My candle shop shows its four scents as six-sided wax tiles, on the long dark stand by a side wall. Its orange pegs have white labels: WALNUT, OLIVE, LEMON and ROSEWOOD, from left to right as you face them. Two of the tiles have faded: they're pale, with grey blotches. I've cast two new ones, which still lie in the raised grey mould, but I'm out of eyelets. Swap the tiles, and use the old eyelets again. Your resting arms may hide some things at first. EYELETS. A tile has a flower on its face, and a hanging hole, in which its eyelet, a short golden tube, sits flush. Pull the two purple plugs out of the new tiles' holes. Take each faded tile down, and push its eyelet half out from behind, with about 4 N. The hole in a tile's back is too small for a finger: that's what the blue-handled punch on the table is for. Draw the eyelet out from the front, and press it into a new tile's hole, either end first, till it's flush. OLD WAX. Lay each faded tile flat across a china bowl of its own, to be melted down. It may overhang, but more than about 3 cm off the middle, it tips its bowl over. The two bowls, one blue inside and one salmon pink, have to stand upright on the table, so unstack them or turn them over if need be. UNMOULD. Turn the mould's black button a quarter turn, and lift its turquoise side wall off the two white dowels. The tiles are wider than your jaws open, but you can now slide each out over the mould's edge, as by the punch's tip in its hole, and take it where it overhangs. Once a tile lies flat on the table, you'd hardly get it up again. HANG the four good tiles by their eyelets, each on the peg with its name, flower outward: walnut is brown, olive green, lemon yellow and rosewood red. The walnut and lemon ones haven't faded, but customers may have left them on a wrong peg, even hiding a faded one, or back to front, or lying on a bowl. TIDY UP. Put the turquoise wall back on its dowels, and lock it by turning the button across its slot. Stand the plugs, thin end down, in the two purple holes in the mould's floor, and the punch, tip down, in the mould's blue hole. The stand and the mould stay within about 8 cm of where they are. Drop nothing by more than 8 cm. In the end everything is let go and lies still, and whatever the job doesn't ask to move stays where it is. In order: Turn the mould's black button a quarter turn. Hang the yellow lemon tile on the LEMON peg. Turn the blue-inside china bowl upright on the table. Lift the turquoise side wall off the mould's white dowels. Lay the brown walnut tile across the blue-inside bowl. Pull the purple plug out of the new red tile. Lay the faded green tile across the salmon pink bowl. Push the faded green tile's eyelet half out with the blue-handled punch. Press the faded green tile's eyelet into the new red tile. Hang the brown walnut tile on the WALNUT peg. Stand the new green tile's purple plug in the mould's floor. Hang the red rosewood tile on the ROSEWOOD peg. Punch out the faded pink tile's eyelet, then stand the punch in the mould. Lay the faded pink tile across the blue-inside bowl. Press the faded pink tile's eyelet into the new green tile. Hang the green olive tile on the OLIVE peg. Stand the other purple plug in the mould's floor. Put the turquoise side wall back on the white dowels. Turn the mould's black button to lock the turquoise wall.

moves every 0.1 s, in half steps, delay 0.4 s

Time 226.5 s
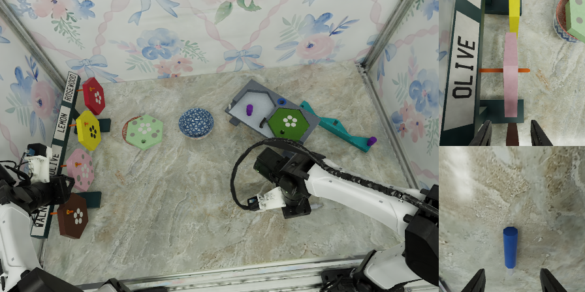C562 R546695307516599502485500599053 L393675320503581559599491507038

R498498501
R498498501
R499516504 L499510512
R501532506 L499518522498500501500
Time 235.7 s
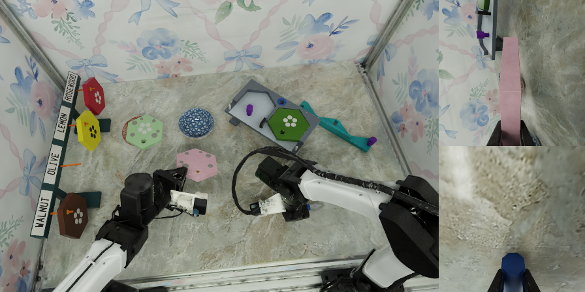C562 R549708307518598502486501599018 L474676327546546576483589457015

L512452509524508493490
L512454509523506491490
L510456509520506492490
L506462508518504494490
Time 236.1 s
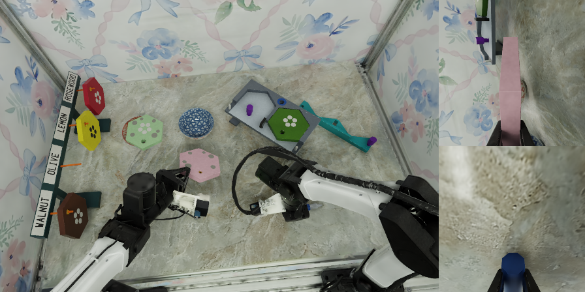C562 R549708307518598502486501599018 L475676327547545576479589460015

L504468507513502495490
L501474506511500496490
L499484504507498497490
L498494501
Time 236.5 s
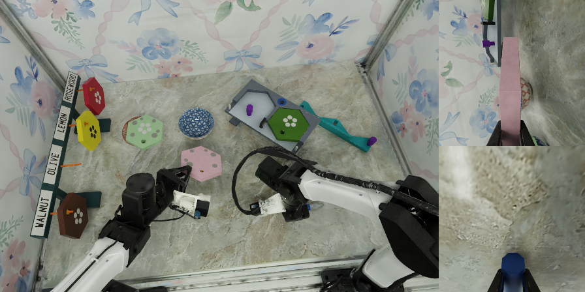C562 R549708307518598502486501599018 L476674328550541576479591465015

hold
L496506501
L498504501
L498504501
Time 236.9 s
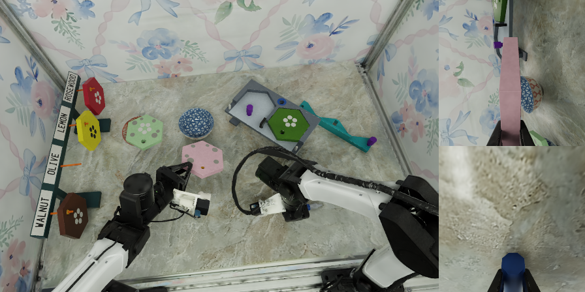C562 R549708307518598502486501599018 L477670329552535578481594471015

L498504501
R500472500 L498504501
R500444500 L498504501
R488416506498502510490 L498504501
R474392516499504522490
R458392521496508536490
R449402517492508545490
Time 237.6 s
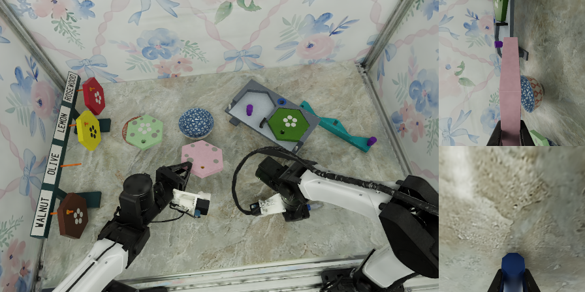C562 R549707307518598501486502599018 L477670329551535578481594471015

R442414513486508552490
R435416514485506556490
R428412516488506561490
R422406517489506563490
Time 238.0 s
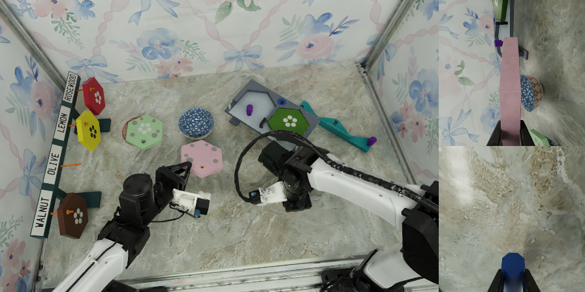C562 R545695311509600501489500599018 L477670329551535579481594471015

R420404516489506563490
R418400518491506566490
R417400522491508566490
R417400522489508567490
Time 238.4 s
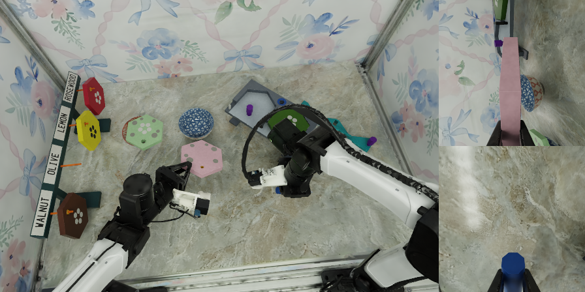C562 R538685315486599495496504600018 L477670329551535579481594471015

R416398528490510568490
R413398529490510570490
R413398531490510570490
R412396533490510570490
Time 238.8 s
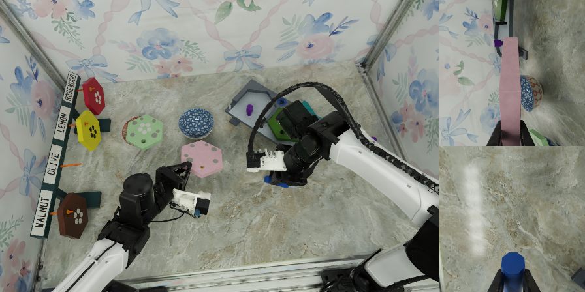C562 R530675319461592492499509600018 L477670329551535579481594470015

R413392537490510570490
R415386538492510570490
R417384540493510572490
R419384539493508572490
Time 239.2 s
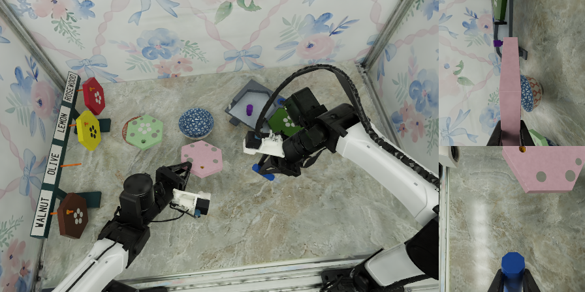C562 R521665323437577491503514599018 L477670329551535578481593470015

R422392535494508570490
R425394532494508570490
R427392532496506571490
R427388530500506572490
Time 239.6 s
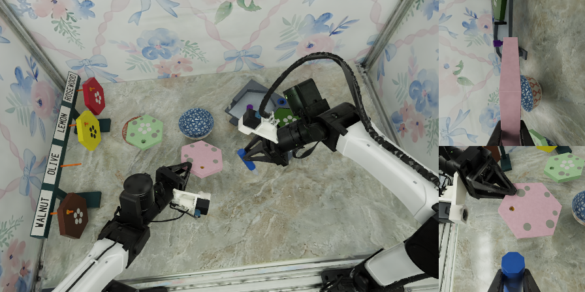C562 R510654328418557493507521598018 L477670329551536578481593470015

R427400522502504570490
R435420516504502564490
R449434509506500553490
R467442501509500539490
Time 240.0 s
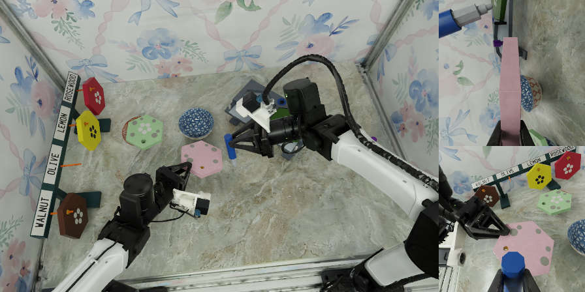C562 R502648334406533499510530595018 L477670329551536578481593470015

R482446496514500528490
R490456491515500522490
R490470489515500516490
R490482489511500513490
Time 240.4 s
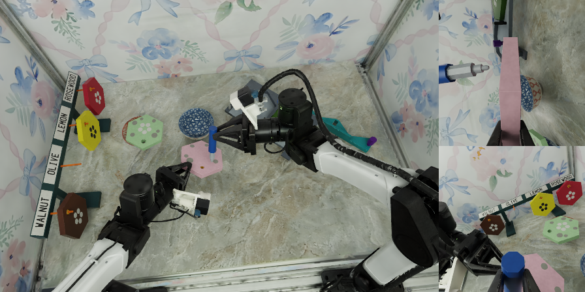C562 R493646338401511502506537593018 L477670329551536578481593470015

R490488491510500511490
R490490491510500511490
R491486494510500511490
R491478494510498511490
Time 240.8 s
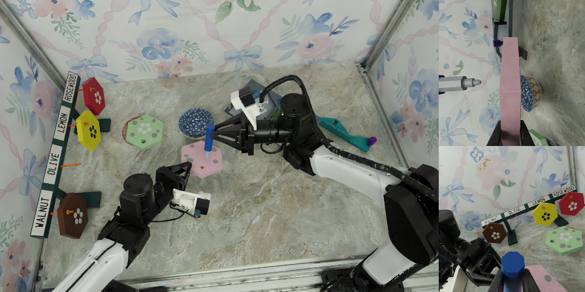C562 R492643337400505502503535593018 L477670329551536578481593470015

R493474496510498509490
R493472496510500509490
R493472496510500509490
R495472497510500509490
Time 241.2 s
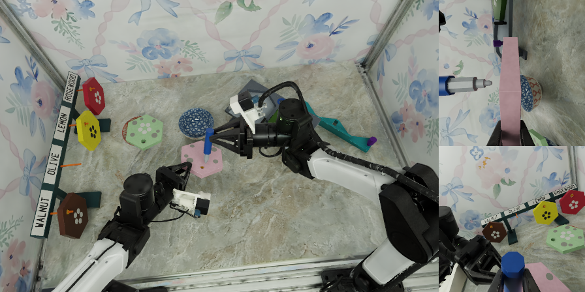C562 R491646336400504502503535593018 L477670329551536578481593470015

R495474497508498508490
R498478500507500506490
R498484500505500505490
R498488500
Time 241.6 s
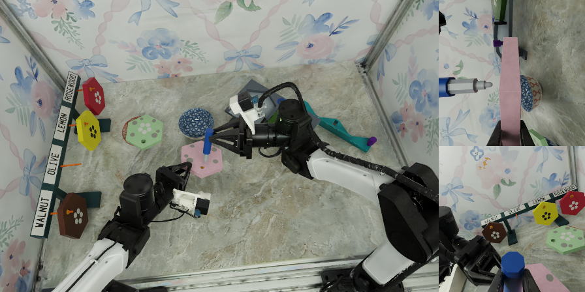C562 R491645336400503502503535594018 L477670329551536578481593470015

R498490500
R500496502
hold
hold
